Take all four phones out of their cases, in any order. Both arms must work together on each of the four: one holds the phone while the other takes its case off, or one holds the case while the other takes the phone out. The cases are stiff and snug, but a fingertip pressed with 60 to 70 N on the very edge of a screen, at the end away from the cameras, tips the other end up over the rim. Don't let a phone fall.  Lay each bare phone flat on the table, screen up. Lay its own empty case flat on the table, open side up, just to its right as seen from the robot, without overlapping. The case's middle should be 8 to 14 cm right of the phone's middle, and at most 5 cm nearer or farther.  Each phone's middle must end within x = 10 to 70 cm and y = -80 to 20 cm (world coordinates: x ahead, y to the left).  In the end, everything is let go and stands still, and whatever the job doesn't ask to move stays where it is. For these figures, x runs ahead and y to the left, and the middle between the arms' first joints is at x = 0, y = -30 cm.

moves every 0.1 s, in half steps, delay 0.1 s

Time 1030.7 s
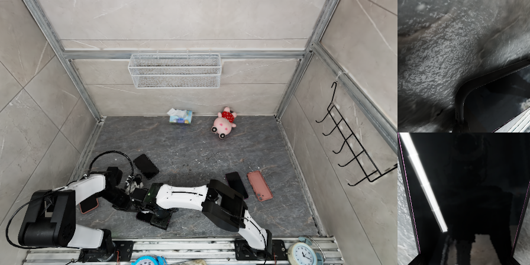C550 R466715310501600499529501596061 L433716318552584482581445477002

R502494496 L493508492
R503492498 L495504491498504504500
R503490498 L494498494
R503488498 L494494494
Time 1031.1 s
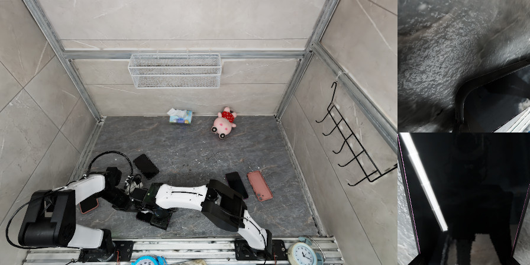C550 R466715310502600499529501596061 L433716318552583482580445478002

R501488497 L493494495
R499488498 L494494494
R497490499 L494494494
R496490500 L494494494
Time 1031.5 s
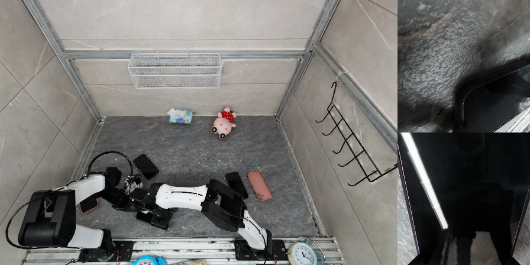C550 R467715309503600499529501596061 L433716318552583482580445477002

R496490500 L493494495
R496490500 L494494494
R496490500 L495496496
R496492500 L498496497
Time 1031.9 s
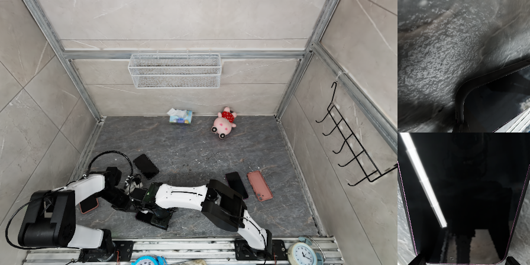C550 R467715309503600498529501596061 L432716317551584481581446477002

R497494499
R497496499 L503496501
R497496499 L504498502
R498496501 L504498502
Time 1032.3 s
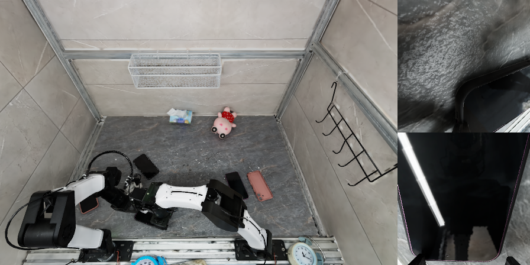C550 R467714309503600498529501596061 L432716317550585480581447476002

L504498502
L504498502
L504498502
L504498502
L504498502
L504498502
L504498502
L504498502
L504498502
L504498502
L502498503
L502498503
L502498503
R498498501501500502521 L504498502501500497514
R498498501501500502521 L504498502501500497511
R500498500501500502512 L501500502502500499508
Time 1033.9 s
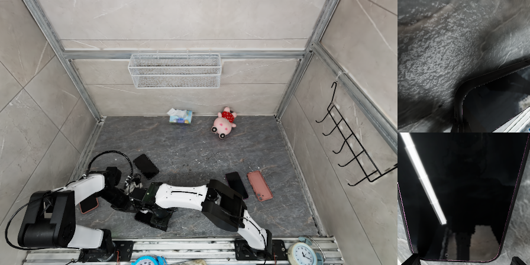C550 R467714309503600498529501596075 L432715317551584481581446476008

L496504498
L494506497
L494506497
R504504500 L494506497
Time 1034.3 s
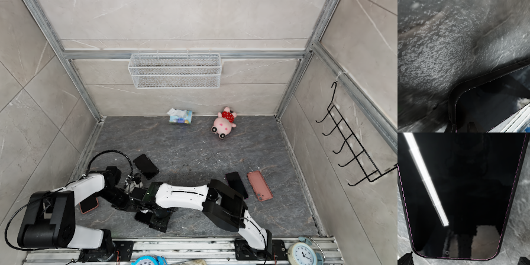C550 R467713309502600498529501596081 L433715318552583481580444476012

R504504500 L494506497
R504504500 L494506497
R504504500 L495506496
R503504498 L495506496
L498504497
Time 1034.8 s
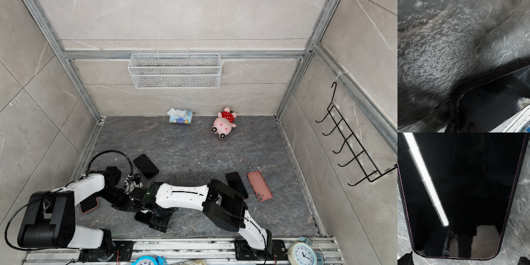C550 R467714309502600498529501596081 L432715318551584481580446476012

L498504497
hold
hold
hold
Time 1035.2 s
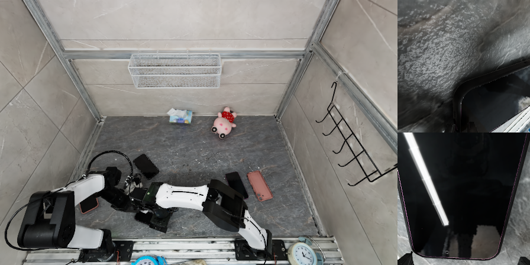C550 R467714309502600498529501596081 L432715317551584481581446476012

R500500500500500500490 L501494502502498499500
R500500500500500500490 L501488502502494499500
R500502500500500500494 L501484502503494498500
L502490499501494497500
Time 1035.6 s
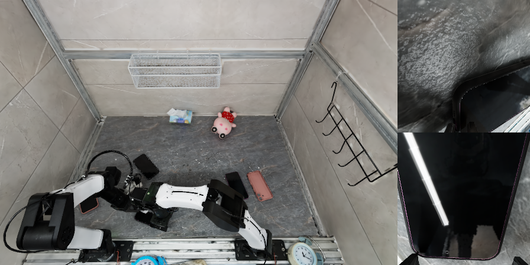C550 R467714309502600498529501596072 L432714318551585484581447475012

L501496495496494498500
L502500492494494497500
L501500495494496497500
L502498496494496497500
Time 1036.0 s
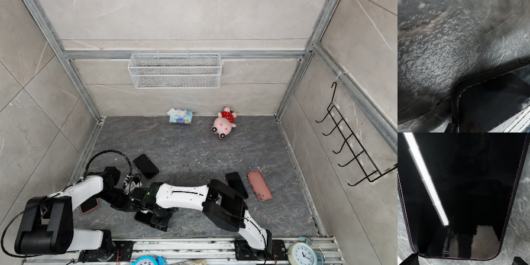C550 R467714309502600498529501596072 L432714318551585484581447475012

L502498496495496499500
L502498496496496498500
L502498496496496498500
L502498496
L502498496
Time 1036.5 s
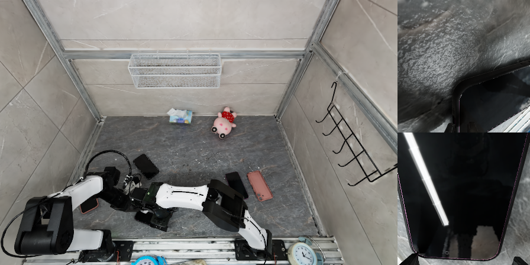C550 R467714309502600498529501596072 L432714318551585484582447477012

L503498498
hold
hold
hold
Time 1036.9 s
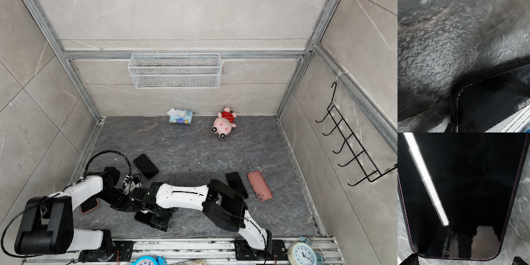C550 R467714309502600498529501596072 L432714317551584484581446478012

hold
hold
R493500495500502500515
R486500492501504502515
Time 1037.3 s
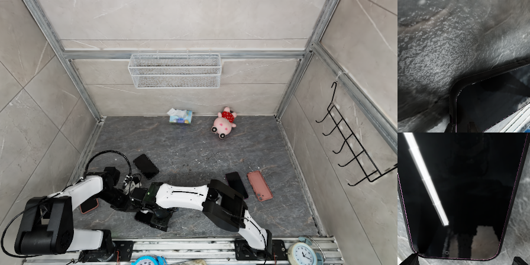C550 R467714309502600498529501596078 L432714317552584484581446478012

R483500491502506503509
R481500491502506503500
R483502494
R486506496
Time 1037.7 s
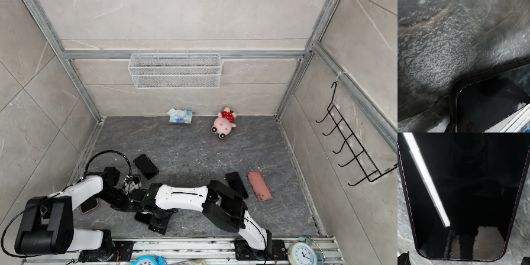C550 R466714308502600498531501595086 L432714317552584484581446478012

R488508500
R488510500
R492514498
R493520500
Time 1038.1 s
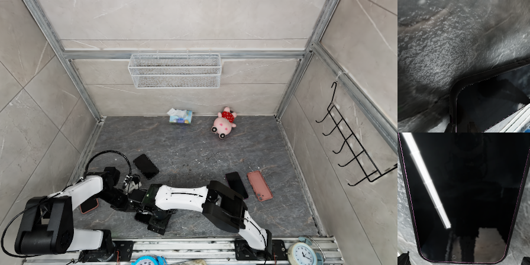C550 R465714308501600499531501595086 L432714317552584484581446478012

R495520499
R498520497
R501520497
R501520497
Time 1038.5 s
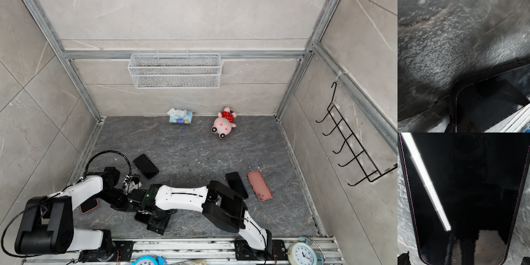C550 R465714308499600499531501595086 L432714317552584484581446478012

R501518497
R501518497
R501516497
R501514497
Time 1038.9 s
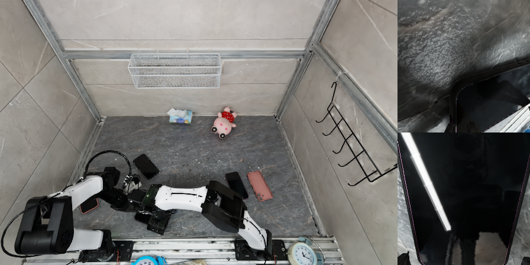C550 R465716308500600499532501595086 L432714317552584484581446478012

R501506497
hold
hold
R500498500500500500486
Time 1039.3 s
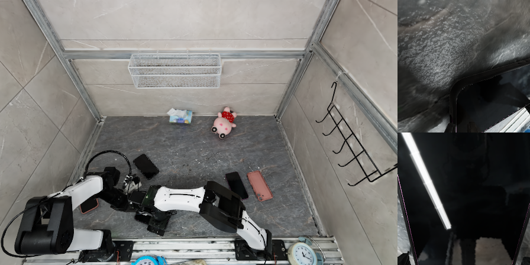C550 R465717308501600499532501595086 L432714317552584484581446478012

R500498500500500500486
R500498500500500500491
hold
hold
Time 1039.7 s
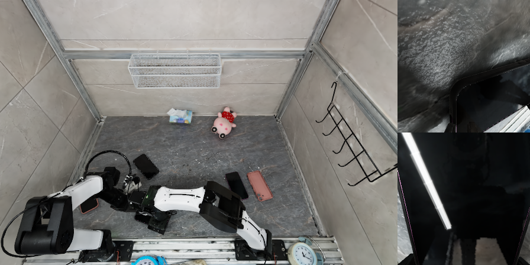C550 R465717308501600499532501595074 L432714317552584484581446478012

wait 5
R498498501501500502511
R498498501500500500511
R498498501500500500507
hold
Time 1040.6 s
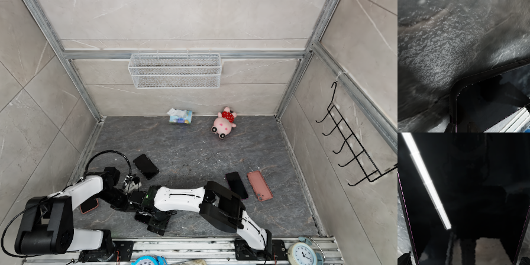C550 R465717308501600499532501595084 L432714317552584484581446478012

hold
R497498502
R497498502
hold
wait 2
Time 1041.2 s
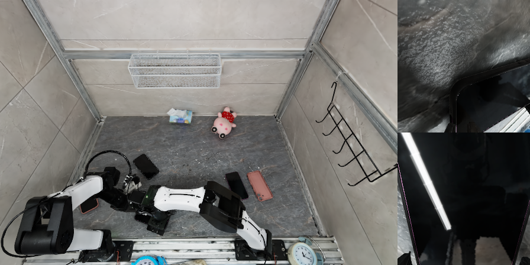C550 R464716308500600499532501595084 L432714317552584484581446478012

hold
R500494500
R500488500
R500486500
R504488500
R508492498
R508494498
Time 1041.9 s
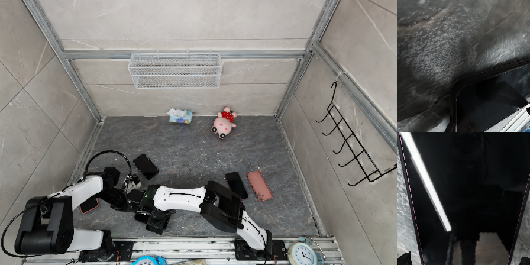C550 R463715308500600499532501595084 L432714317552584484581446478012

R506494499
R506494499
R504494500
R504496500
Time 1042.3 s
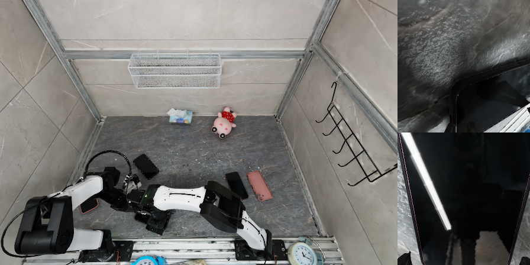C550 R464715308500600499532501595084 L432714317552584484581446478012

R502496499
R502496499
R500496500
R500496500
R500496500
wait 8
R500498500501500502487
